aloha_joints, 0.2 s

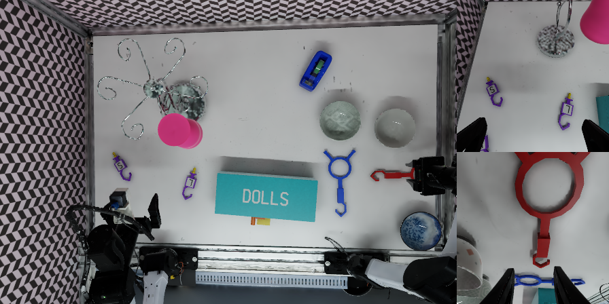R joints -32 107 81 -69 -13 54, 293 -436 72, 2 24 -97, -100 -5 -3, 40. L joints 10 43 52 -53 6 7, 234 326 219, 70 0 -71, 0 -100 0, 93. Camera 377 -4 1071, -2 10 -99, -1 -100 -10
[0.168, 0.754, 0.903, -0.927, 0.112, 0.116, 1.00, -0.557, 1.871, 1.412, -1.212, -0.226, 0.939, 0.43]

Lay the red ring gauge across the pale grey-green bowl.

[0.168, 0.754, 0.903, -0.927, 0.112, 0.116, 1.00, -0.570, 1.885, 1.422, -1.263, -0.231, 0.934, 0.42]
